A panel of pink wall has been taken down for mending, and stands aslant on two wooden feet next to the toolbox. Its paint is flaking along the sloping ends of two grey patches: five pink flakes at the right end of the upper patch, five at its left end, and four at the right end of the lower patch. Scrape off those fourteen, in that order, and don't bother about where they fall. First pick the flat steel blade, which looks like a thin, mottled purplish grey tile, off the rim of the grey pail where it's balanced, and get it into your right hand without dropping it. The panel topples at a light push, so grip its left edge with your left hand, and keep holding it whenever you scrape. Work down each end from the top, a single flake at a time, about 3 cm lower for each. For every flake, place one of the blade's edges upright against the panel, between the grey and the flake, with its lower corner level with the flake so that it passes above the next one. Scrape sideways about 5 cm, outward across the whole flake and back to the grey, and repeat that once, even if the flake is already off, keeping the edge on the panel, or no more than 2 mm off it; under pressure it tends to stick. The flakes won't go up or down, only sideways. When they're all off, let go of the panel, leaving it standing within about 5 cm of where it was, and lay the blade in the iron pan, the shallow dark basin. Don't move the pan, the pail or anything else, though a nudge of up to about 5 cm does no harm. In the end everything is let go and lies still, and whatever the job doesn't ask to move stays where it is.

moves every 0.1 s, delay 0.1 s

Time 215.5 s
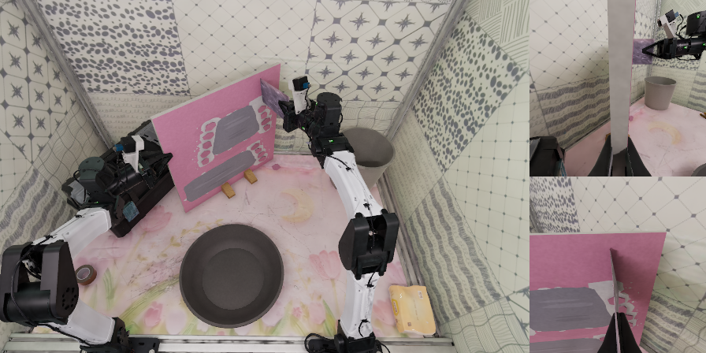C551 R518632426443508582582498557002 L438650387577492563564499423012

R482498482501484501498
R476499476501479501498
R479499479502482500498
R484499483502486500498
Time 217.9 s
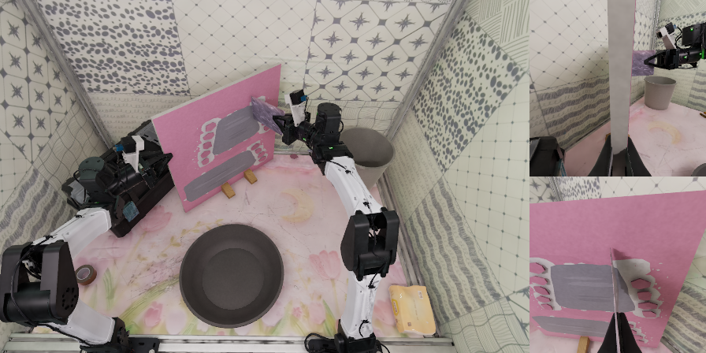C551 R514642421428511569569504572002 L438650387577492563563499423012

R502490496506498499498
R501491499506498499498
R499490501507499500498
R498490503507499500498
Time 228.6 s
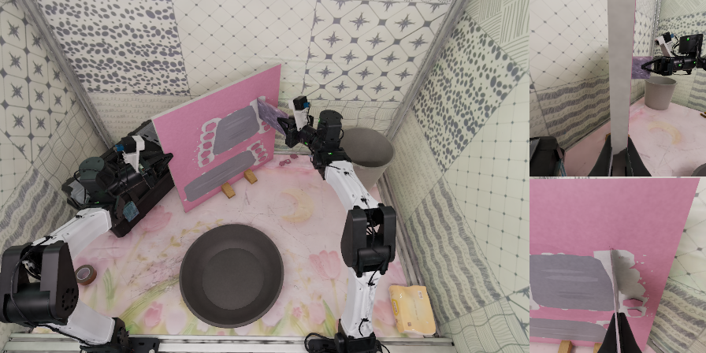C551 R517647425431506572572498569002 L438650387577492563564499423012

R497508497499496500498
R499513499498497500498
R501517501498498500498
R502521502497499500498
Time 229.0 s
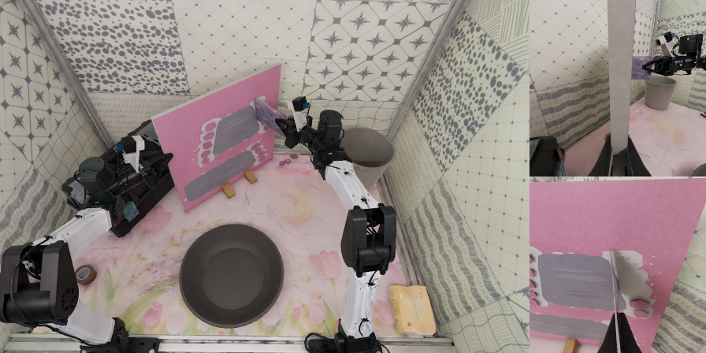C551 R516647424428506569569498573002 L438650387577492563564499423012

R501522502497499500498
R500522502497499500498
R500521502497499500498
R500520502
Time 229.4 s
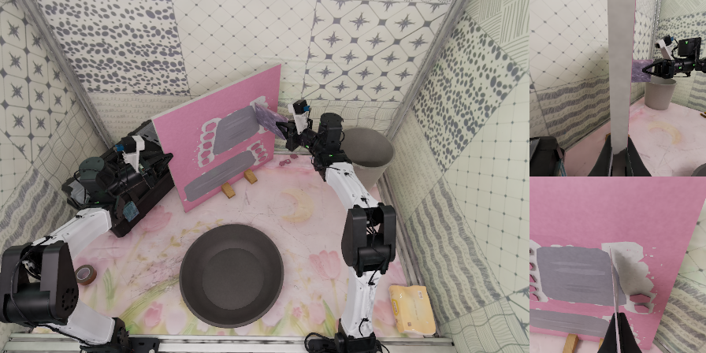C551 R517650424427507568568499573002 L438650387577492563564499423012

R501517503500499500498
R502515504502499500498
R501512504
R501511503
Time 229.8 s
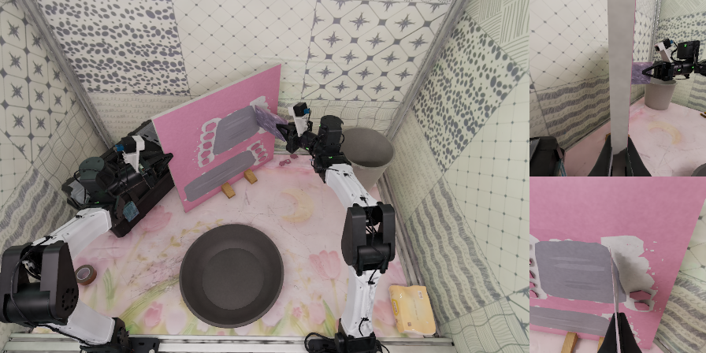C551 R517652424426506567567499574002 L438650387577492563564499423012

R499510502
R499510502
R499511502
R499511502
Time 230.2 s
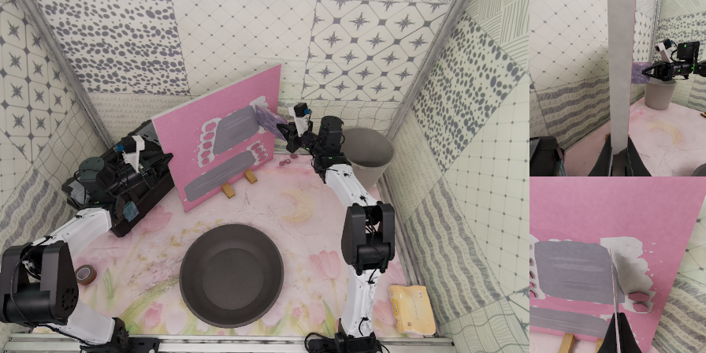C551 R517652424426505567567497574002 L438650387577492563564499423012

R499511501
R500508501
R500503500
hold
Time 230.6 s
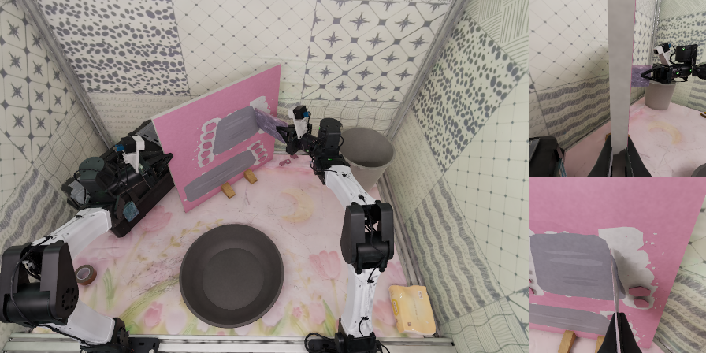C551 R517655425426506567567499574002 L438650387577492563564499423012

R500498500
R500498500
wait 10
R503499503500503500498
R506499507500506500498
R512499513500511500498
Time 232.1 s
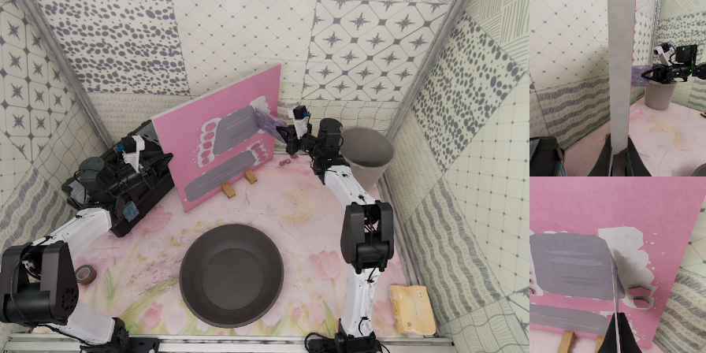C551 R517655425426506567567498574002 L438650387577492563564499423012

R517499518500515500498
R525498522500521500498
R530498525500525501498
R525497520500520501498
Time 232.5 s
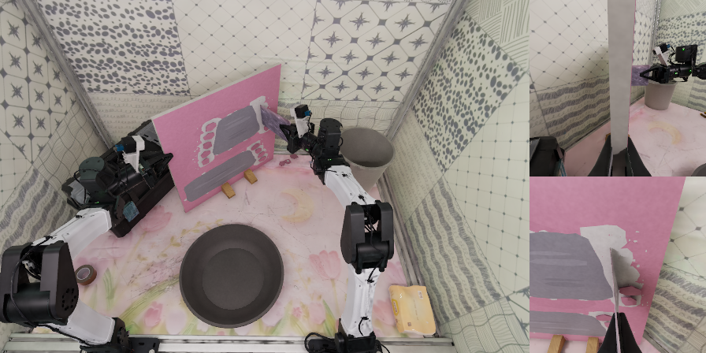C551 R521656429435507576576497565002 L438650387577492563564499423012

R517497514500514502498
R500497501500500502498
R487497491500490502498
R479497483500482502498
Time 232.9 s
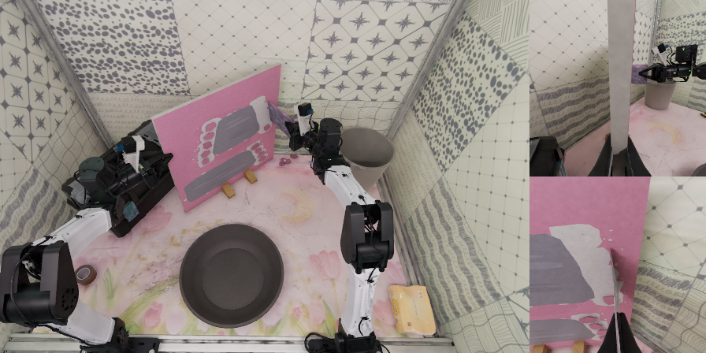C551 R525656431443508582582497558002 L438650387577492563564499423012

R474497477500478501498
R480498482500483501498
R488498489500489501498
R503499502500502500498
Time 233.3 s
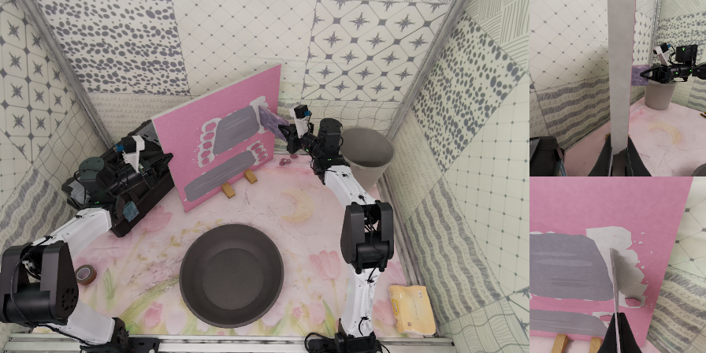C551 R518655426429506570570498571002 L438650387577492563564499423012

R514499514500512500498
R523499521500520500498
R530499525500525500498
R524498520500520501498
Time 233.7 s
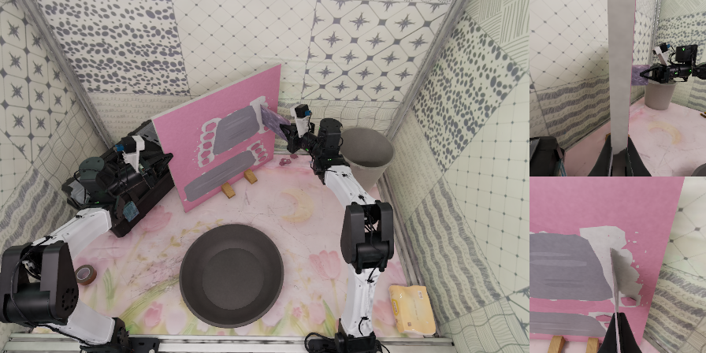C551 R521656429435507576576498565002 L438650387577492563564499423012

R517498514500514501498
R501498501500501502498
R488497491500490502498
R479498483500482502498
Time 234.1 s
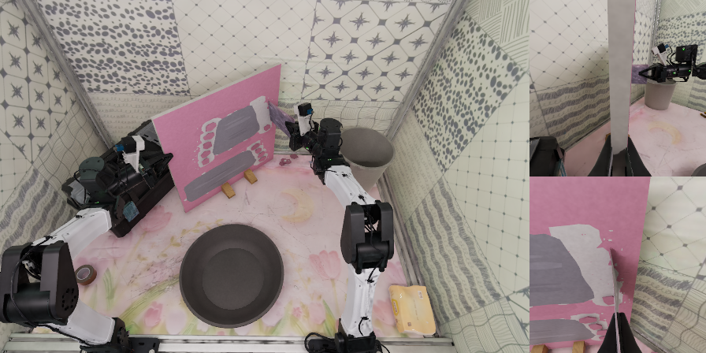C551 R524656431442507581581497558002 L438650387577492563564499423012

R475498478500479502498
R480498482500483501498
R488498488500489501498
R494499494500494500498
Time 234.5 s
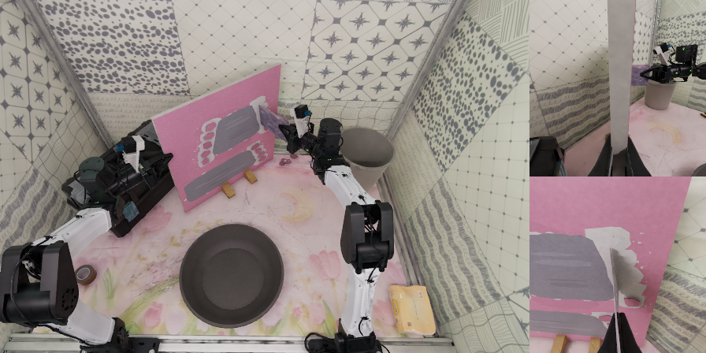C551 R519655427430506571571498570002 L438650387577492563564499423012

R497506497499497500498
R499512499
R500516500498499500498
R501519500
